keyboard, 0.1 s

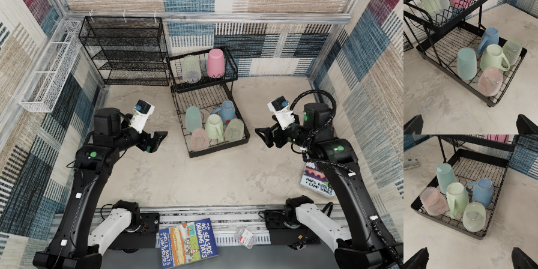R 211 632 413, -53 54 66, 78 0 62, 81. L -172 630 406, 51 53 68, 80 0 -60, 92. Camera 920, -1 86 51, 100 2 0

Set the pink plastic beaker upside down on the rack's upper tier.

-
